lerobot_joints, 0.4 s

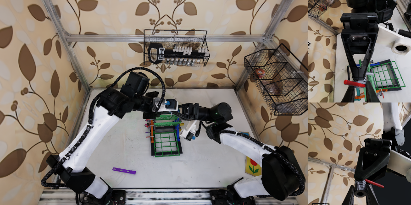R joints 27 82 50 58 -61 -96, 259 -11 375, 0 97 23, -48 -20 86, 16. L joints -38 88 110 -67 27 60, 255 16 384, 24 -75 -62, -87 11 -47, 16. Camera -130 63 898, 63 0 -77, 0 -100 0
{"right_j1.pos": 26.8, "right_j2.pos": 82.2, "right_j3.pos": 50.3, "right_j4.pos": 57.8, "right_j5.pos": -60.8, "right_j6.pos": -96.0, "right_grip.pos": 18, "left_j1.pos": -38.1, "left_j2.pos": 87.9, "left_j3.pos": 110.1, "left_j4.pos": -66.5, "left_j5.pos": 26.7, "left_j6.pos": 60.5, "left_grip.pos": 17}

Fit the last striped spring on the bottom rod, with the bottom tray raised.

{"right_j1.pos": 26.8, "right_j2.pos": 82.2, "right_j3.pos": 50.3, "right_j4.pos": 57.8, "right_j5.pos": -60.8, "right_j6.pos": -96.0, "right_grip.pos": 36, "left_j1.pos": -38.1, "left_j2.pos": 87.9, "left_j3.pos": 110.1, "left_j4.pos": -66.5, "left_j5.pos": 26.7, "left_j6.pos": 60.4, "left_grip.pos": 0}
